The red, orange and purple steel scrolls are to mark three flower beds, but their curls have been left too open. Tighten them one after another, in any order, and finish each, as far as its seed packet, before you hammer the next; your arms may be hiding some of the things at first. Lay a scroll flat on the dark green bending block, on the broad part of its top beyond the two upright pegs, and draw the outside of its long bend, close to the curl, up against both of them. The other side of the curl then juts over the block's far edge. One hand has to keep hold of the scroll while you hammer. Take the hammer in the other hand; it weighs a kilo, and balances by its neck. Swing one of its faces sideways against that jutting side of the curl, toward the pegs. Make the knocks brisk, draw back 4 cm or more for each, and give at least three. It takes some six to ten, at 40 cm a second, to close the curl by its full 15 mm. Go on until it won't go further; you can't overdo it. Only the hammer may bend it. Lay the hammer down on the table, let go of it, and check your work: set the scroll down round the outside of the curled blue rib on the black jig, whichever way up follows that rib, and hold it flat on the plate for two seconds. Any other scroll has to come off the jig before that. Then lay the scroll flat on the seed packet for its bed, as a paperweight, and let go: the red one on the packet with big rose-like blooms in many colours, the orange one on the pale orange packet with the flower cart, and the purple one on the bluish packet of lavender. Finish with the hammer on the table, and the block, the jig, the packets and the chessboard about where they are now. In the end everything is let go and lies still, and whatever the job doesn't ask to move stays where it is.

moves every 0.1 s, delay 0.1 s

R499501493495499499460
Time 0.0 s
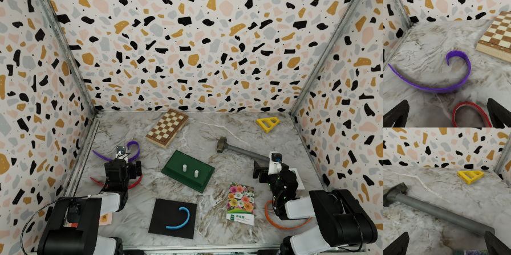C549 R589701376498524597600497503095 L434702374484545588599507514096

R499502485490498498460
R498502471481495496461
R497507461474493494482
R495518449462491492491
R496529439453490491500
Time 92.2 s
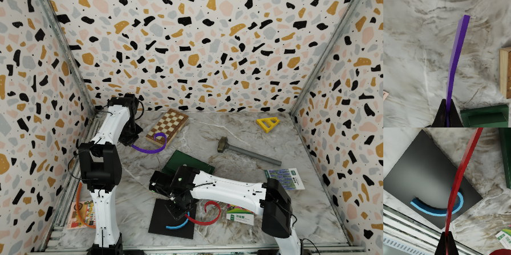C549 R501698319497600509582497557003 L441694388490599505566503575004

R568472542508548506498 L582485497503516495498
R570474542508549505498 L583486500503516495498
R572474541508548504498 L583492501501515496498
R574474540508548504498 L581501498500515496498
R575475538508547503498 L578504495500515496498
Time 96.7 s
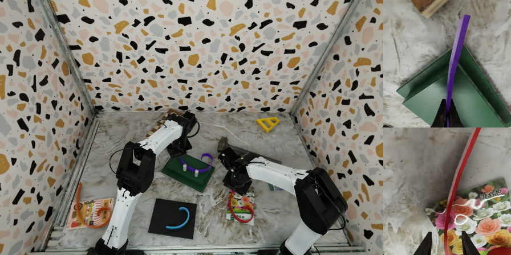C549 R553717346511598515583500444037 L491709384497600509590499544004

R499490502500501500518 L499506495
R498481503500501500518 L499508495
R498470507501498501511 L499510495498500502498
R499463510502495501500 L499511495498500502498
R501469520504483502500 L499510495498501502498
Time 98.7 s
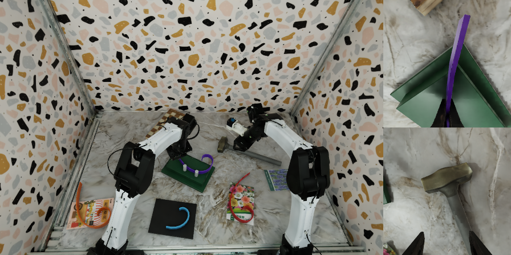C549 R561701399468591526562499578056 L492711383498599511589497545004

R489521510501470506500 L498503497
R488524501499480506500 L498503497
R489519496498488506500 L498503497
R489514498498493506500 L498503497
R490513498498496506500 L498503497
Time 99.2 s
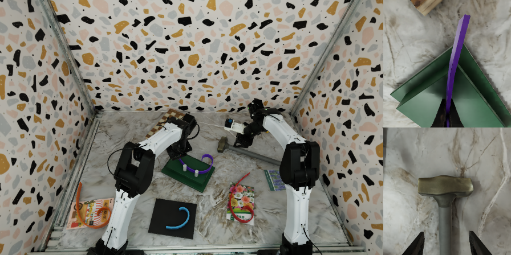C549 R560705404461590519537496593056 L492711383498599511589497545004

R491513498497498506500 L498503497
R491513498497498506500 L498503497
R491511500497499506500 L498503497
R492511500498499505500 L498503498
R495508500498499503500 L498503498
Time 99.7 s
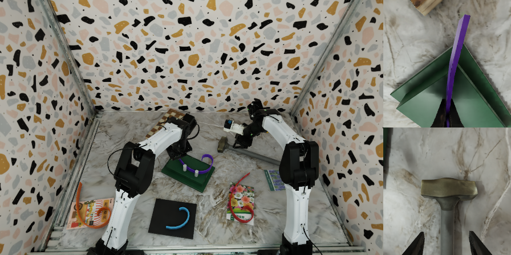C549 R559707404458589517535499594056 L492711383498599511589497545004

R497503500 L498503498
R499499501 L498503498
R500497502 L498503498
R500497502 L498503498
R500497502 L498503498
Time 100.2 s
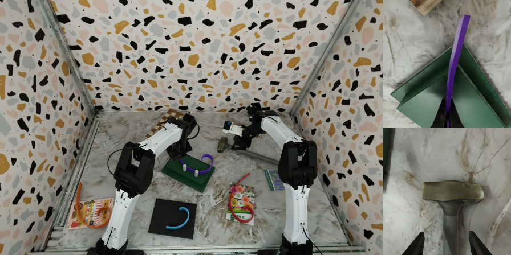C549 R558709403456589515534501594056 L492711383498599511589497545004

R501498502 L498502498
R501498502 L498502498
R501498501 L498502498
L498502498
L498502498
L498502498
R502509500 L498502498
R504518501500502500500 L499502498
R505527501 L499502498
R505535499 L498502498
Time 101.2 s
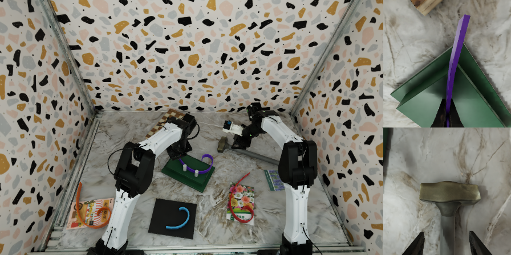C549 R558710404456588516534500594056 L492711383498599511589497545004

R503533500 L498502498
R501530501 L499502498
R500520501 L498502498
R500512501 L498502498
R500507500 L498502498
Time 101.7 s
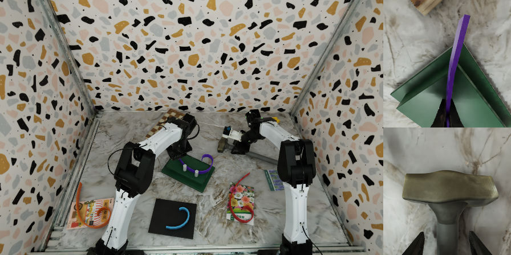C549 R559719404456588516535500594056 L492711383498599511589497545004

R500506498 L499502498
R501506497 L498502498
R501506497 L498502498
R501505497499501500460 L499502498
R500503498499501500460 L499502498
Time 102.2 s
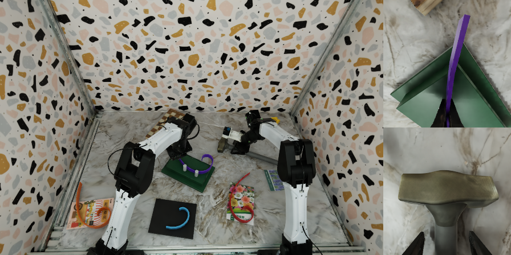C549 R559720404456588517535500594038 L492711383498599511589497545004

R500502498500500500462 L498502498
R500501499499500500476 L498502498
R500501499499500500476 L498502498
R500501499500500500476 L499502498
L499502498
L499502498
L498502498
L498502498
R500494499499500498490 L499502498
R500486498498500495490 L498502498
R501477499497501493490 L498502498
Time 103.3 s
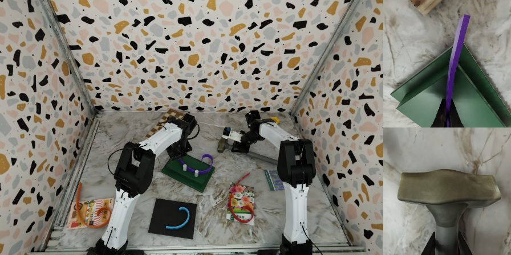C549 R559720404456588517535500594025 L492711383498599511589497545004

R501467500497501490490 L499502498
R503459500497501489490 L498502498
R501451500498501489490 L499502498
R503449499499505491490 L498502498
R503446499501509493490 L499502498
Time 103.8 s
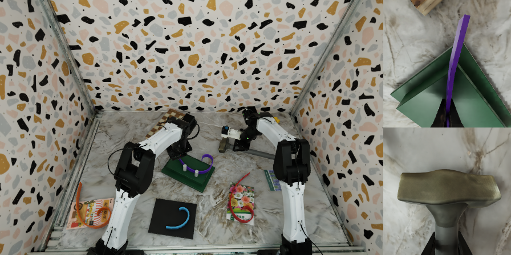C549 R562717403469595508536504593025 L492711383498599511589497545004

R501451500505510497490 L499502498
R498454503508510500490 L498502498
R495455507510507502490 L498502498
R495455508511505502490 L498502498
R496455509511503502490 L498502498
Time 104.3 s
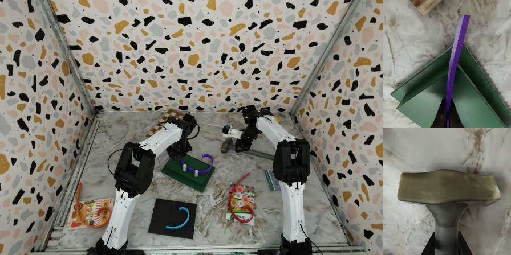C549 R564716400475597505546507589025 L492711383498599511589497545004

R496455508511502501490 L499502498
R496455508511501501490 L498502498
R495455508511501501490 L498502498
R496456509511500502490 L498502498
R495457508511499503490 L499502498
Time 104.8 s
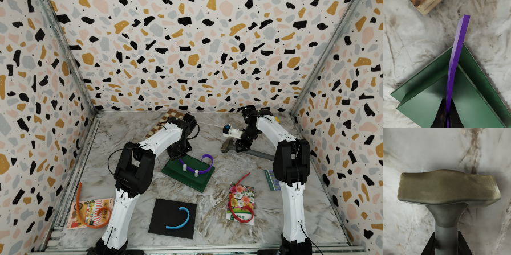C549 R565715400478597505548506587025 L492711383498599511589497545004

R493459509511498504490 L499502498
R493466510510498504490 L499502498
R493477508507498503490 L498502498
R494490507504499503490 L498502498
R495499505 L499502498
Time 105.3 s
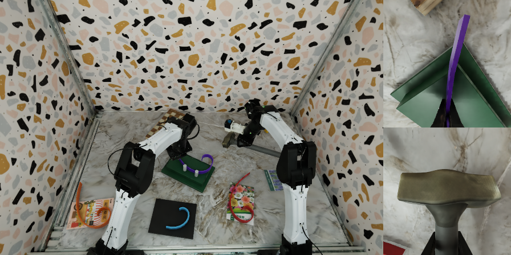C549 R564704401476596514548499588025 L492711383498599511589497545004

R497502503 L498502498
R497503503 L498502498
R498502504 L498502498
R499503504 L499502498
R499503503 L498502498
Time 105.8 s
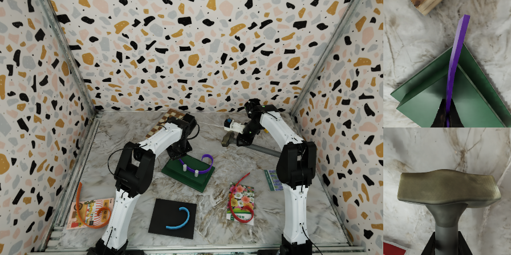C549 R564704401475596514548500588025 L492711383498599511589497545004

R500503503 L498502498
R500503502 L498502498
R500503501 L498502498
R500503500 L499502498
R501503500 L499502498
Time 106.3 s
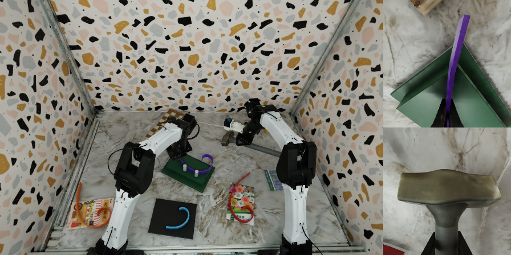C549 R563704402474595515548499588025 L492711383498599511589497545004

R501503500 L498502498
R500503500 L499502498
R500503500 L498502498
R500503500 L498502498
R500503500 L498502498
R501503500 L499502498
R499515499 L498502498
R498527499 L498502498
R498525498 L498502498
R499520495497499499490 L498502498
R459512462497499499490 L498502498
R418508431 L499502498
R463504464 L498502497
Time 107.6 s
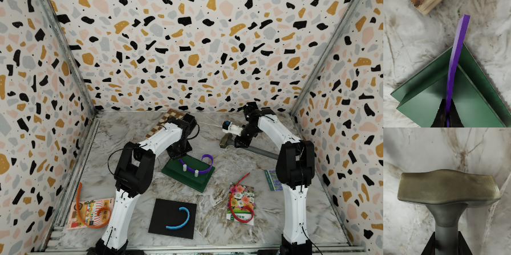C549 R560711400475595515548499588025 L492711383498599511589497545004

R525487516 L498502497
R558478550506504503490 L498502496
R560482546507506501490
R537498513502504496490
R505510485494497495490
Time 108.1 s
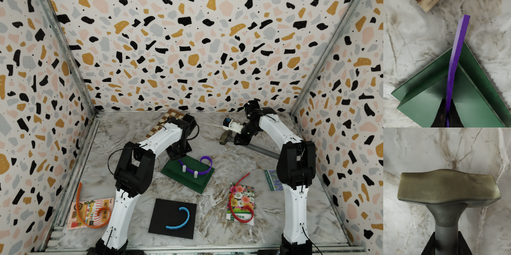C549 R564707406472594521551496586025 L491711382497600509590498544003

R444512444492494498490
R405510419494495499490
R462504460496498499490 L500501500501501500498
R535485522 L500501499
R569475557507507503490
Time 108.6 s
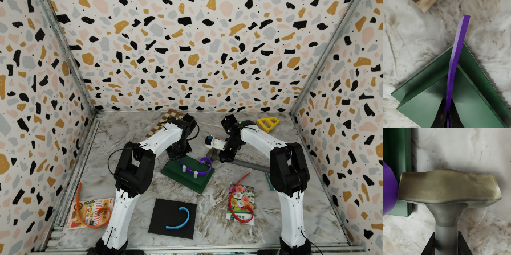C549 R544715386475597506540505592025 L491711382497600509591499542004

R568484550507509500490 L501500502
R543500517502506495490 L501500502
R509510489494499495490 L501500502
R449510450493495498490 L501500502
R410506426496497499490 L501500502
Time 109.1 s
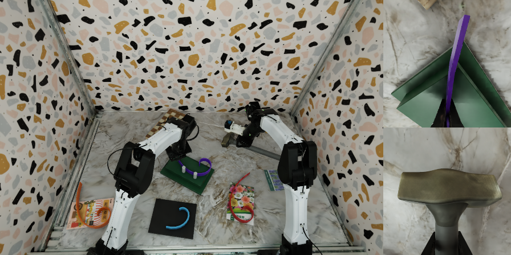C549 R562709402474595516549498587025 L491711381497600509591499542004

R467501467
R539483526502503501490 L500500501502500500498
R573476560507509503490
R572486551507510499490 L502500503503499499498
R547501518502507495490 L502500503
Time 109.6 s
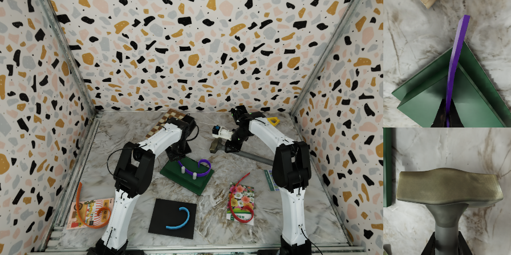C549 R554708399470594514545501590025 L490711381497600508591500541004

R512509492495500495490 L502500503
R452508453494496499490 L502500503
R414506428497498500490 L502500503
R470500469 L502500502
R541482529503504501490 L501500502502500499498
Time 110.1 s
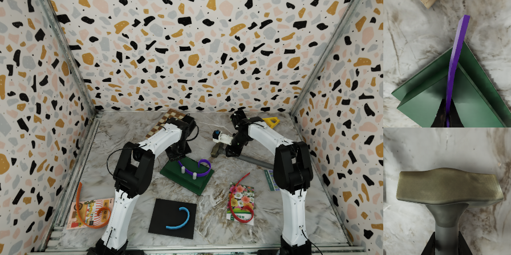C549 R547716388476597508542503591025 L490711381497600508591500540004

R572473563508509503490 L501500502
R568481557509510500490 L503500504503499498498
R545497523504507496490 L503500504503499498498
R514507494497501496490 L503500504503499499498
R497508487495498499490 L503500504503499499498
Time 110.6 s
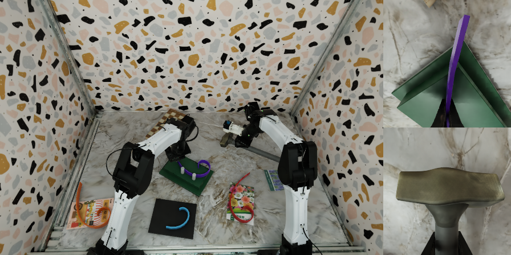C549 R562708402474595517549497587025 L490711380496600508592500540004

R499505494 L503500504503499499498
R508503500 L503500504503499499498
R513502504500504499490 L503500504503499499498
R514501505500504499490 L503500504503499499498
R511500505501503499490 L503500504503499499498
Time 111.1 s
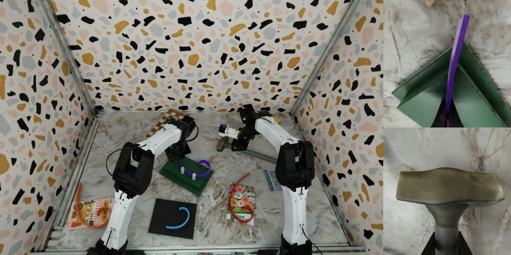C549 R559710398473595512545501589025 L490711380496600508592500540004

R506500503 L503500504503499499498
L503500504503499499498
R497500500 L503500504503499499498
R497500500 L503500504503499499498
L503500504503499499498
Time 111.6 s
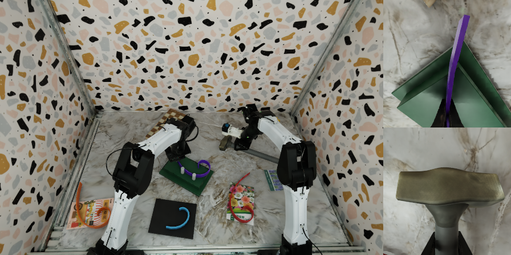C549 R562710399473595513547501588025 L490711380496600508592500540004

L503500504503499499498
L503500504503499499498
L503500504502499499498
L503500504502499499498
L503500504503499499498
L503500504503499499498
